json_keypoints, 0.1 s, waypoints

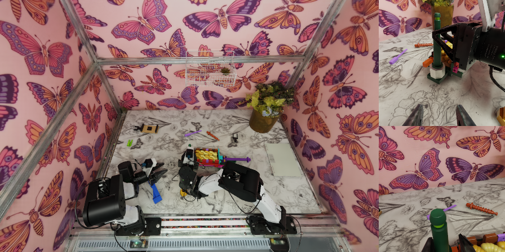R 326 64 131, 99 -14 -1, -14 -99 -6, 25. L 246 204 97, 49 -86 -16, -86 -50 1, 40. Camera -120 61 885, 63 1 -78, -1 -100 -2
{"right": {"points": [206.8, 80.7, 132.3, 328.8, 85.9, 132.2, 322.4, 41.4, 129.5]}, "left": {"points": [187.0, 306.8, 115.2, 220.3, 189.1, 96.9, 272.3, 219.3, 96.2]}}

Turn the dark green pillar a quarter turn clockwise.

{"right": {"points": [204.4, 80.9, 137.5, 326.1, 90.3, 137.3, 321.1, 45.0, 136.6]}, "left": {"points": [187.4, 307.1, 116.0, 220.2, 189.3, 96.8, 272.6, 219.6, 96.3]}}
